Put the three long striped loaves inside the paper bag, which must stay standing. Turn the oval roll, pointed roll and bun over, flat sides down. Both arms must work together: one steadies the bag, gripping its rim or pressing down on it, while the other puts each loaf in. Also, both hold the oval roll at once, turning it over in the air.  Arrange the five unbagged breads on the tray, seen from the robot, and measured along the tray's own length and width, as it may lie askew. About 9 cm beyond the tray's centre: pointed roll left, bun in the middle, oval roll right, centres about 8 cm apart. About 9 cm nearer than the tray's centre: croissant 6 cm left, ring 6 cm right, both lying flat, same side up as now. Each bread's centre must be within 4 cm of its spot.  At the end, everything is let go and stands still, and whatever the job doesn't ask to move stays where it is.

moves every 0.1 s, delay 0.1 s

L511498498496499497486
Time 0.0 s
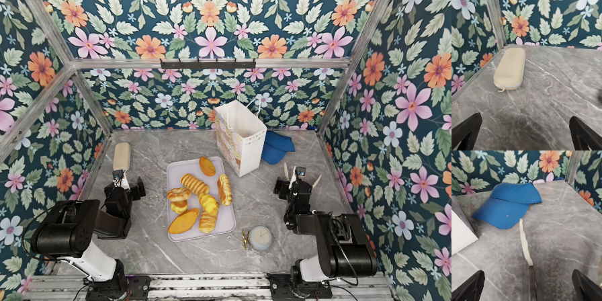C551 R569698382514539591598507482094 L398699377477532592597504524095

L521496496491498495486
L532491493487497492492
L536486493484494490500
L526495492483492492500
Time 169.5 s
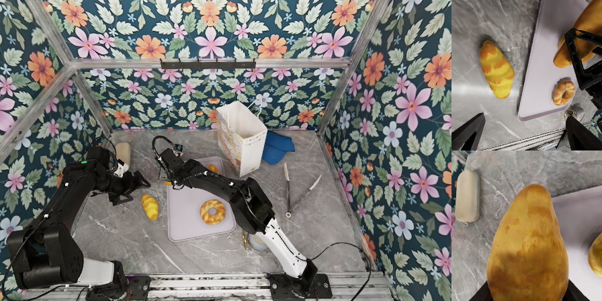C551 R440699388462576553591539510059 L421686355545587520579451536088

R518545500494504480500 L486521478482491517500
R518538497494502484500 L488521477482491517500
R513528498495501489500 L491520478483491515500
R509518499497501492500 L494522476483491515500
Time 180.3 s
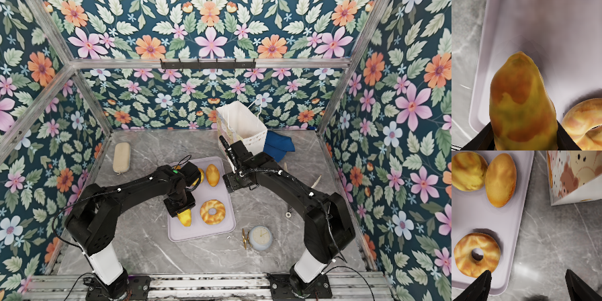C551 R511688370487592537592498538080 L459711346504600497584499554049

R511495482498491501500 L502513498
R510495483498492501500 L500513497
R508495485498493501500 L501512497
R507495485498493501500 L500512497
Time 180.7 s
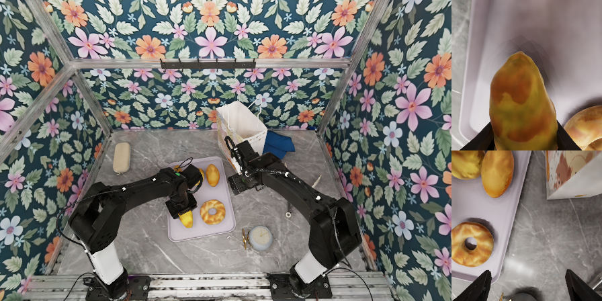C551 R515688367487593536590496543080 L460714347504600497584498555049

R507495485498493501500 L500511497
R508495485498494502500 L500511497
R506496486499495502500 L500508497
R503497487499495502500 L500506497
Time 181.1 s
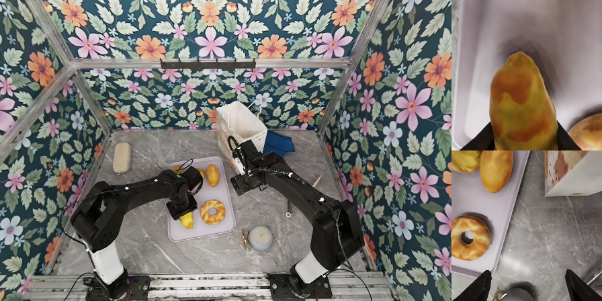C551 R518687366487593535589495546080 L460717347504600497584498555049

R500498488499496503500 L500504496
R499498489499496503500 L499503496
R499498489499497503500 L499503495
R499497490499497503500 L498503495
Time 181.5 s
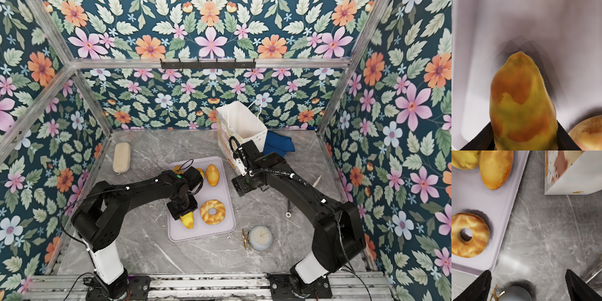C551 R518687365487593534588495548080 L460718347505600497583497555049

R499496492500498503500 L499502496
R499497495 L499501498
R499501497
hold
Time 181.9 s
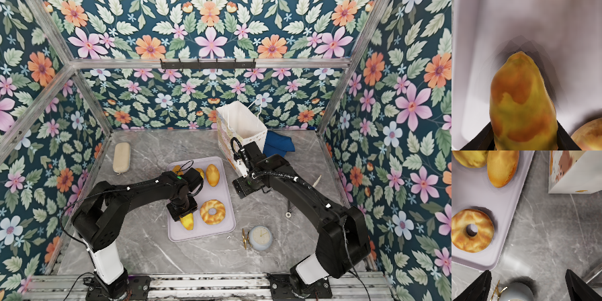C551 R518686363484593534587497549080 L460718346504600497583498556049

hold
hold
hold
L500500500500501500521
L500500500500501500521
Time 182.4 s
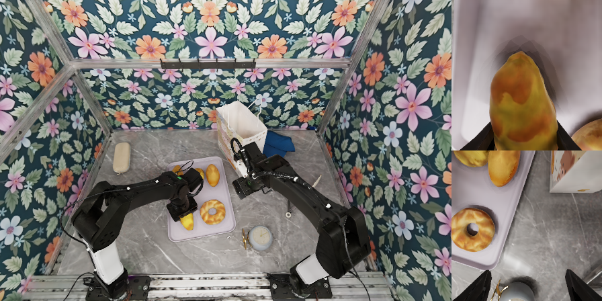C551 R518686363483593533587498550080 L460718346504600497583498556053

L500499500500501500514
hold
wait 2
L500486500
L500473500
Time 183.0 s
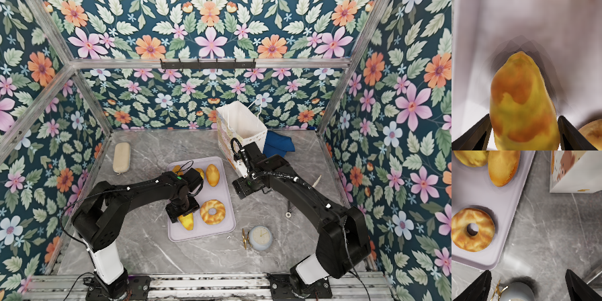C551 R518686363483593533587498550080 L460718346504600496583499556069

L496456503502502500500
L494441509505505499500
L482444516508510500500
L471454520509514501500
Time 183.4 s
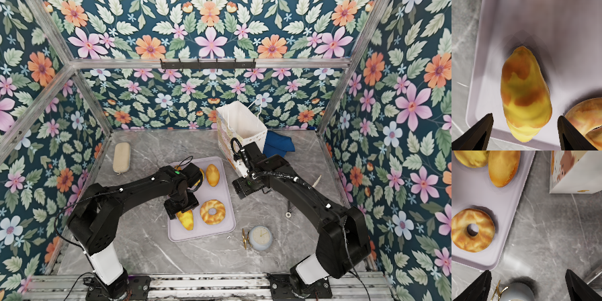C551 R518686363483593534587498550080 L460709347504600498585498553069

L468471518507513503500
L467477520508516504500
L469477524510519503500
L475477523510517501500
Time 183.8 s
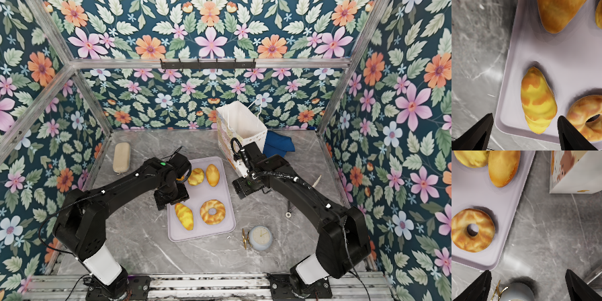C551 R518686363483593534587498550080 L450701351501600502590498543069

L472476526512518501500
L471475528513520501500
L475478524511517501500
L473477527513518501500
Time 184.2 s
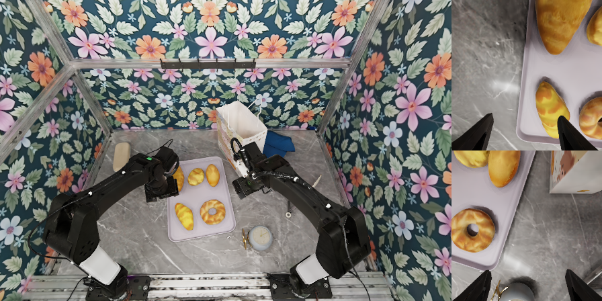C551 R518686363483593534587498550080 L441697357501600508596497528069

L473477528513519502500
L477478527513518501500
L478477527513516501500
L483477526513516500500
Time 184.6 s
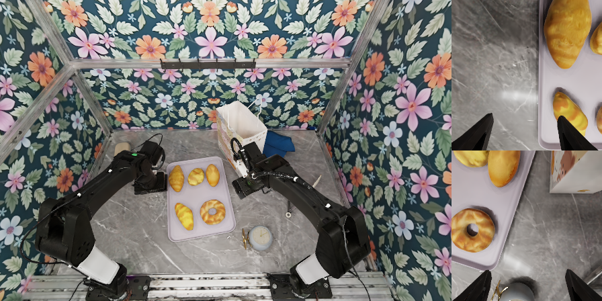C551 R518686363483593533587498550080 L432694362500599514599498514069

L486477525513515499500
L488476524513513498500
L493476522512511498500
L495476521512509498500
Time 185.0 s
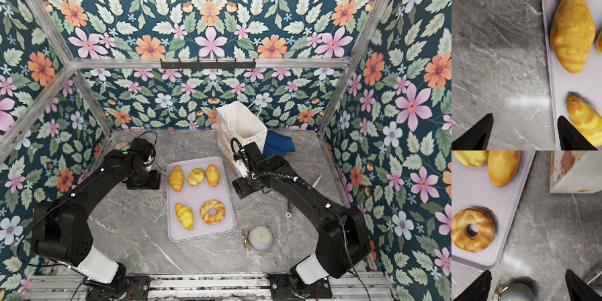C551 R518686363483593533587498550080 L426692365500598517600499502069

L496476521512508497500
L496476521512506497500
L496476521512506497500
L497475521512506497500
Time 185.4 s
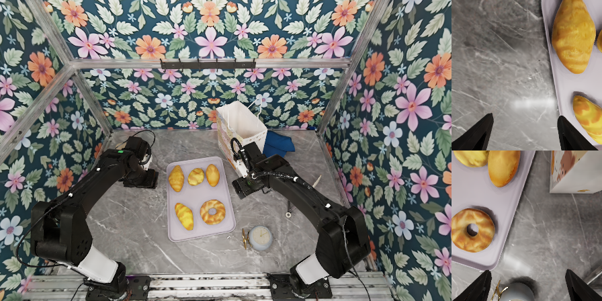C551 R518686363483593533587498550080 L424692367501598519600500495069

L497475521512505497500
L499476519511504497500
L501478517511502497500
L502479516510502497500
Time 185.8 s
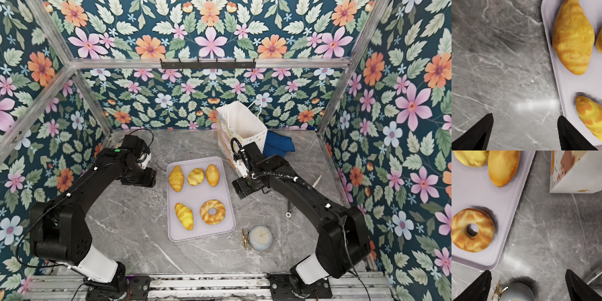C551 R518686363483593533587498550080 L422690368502598520600500491069

L502480516510501497500
L502480515510501497500
L501480515510500497500
L501482514509500497500
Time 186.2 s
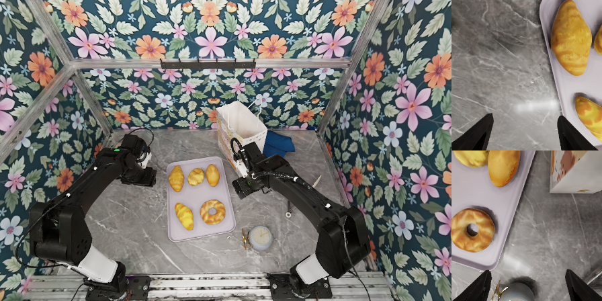C551 R518686363483593533587498550080 L422689369503597522599499490069

L501486510507500498500
L501494506503500499500
hold
hold
